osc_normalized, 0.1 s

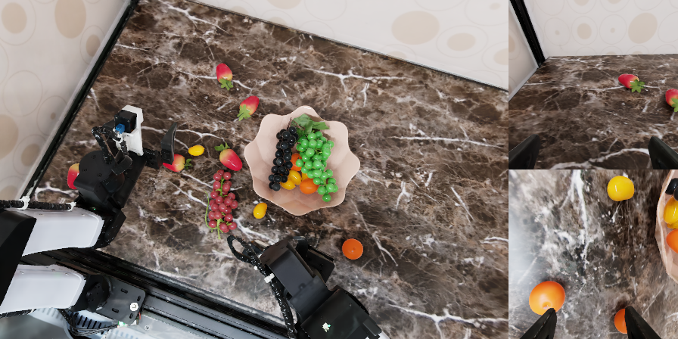R 189 -66 87, 34 12 -93, 93 -16 31, 62. L 363 317 106, 97 7 -23, 6 -100 -7, 94. Camera 156 14 748, 27 9 -96, 33 -94 0

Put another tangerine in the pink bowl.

[-0.025, -0.008, -0.005, 0.017, 0.046, -0.031, -0.33, 0.000, 0.000, 0.000, 0.000, 0.000, 0.000, -1.00]
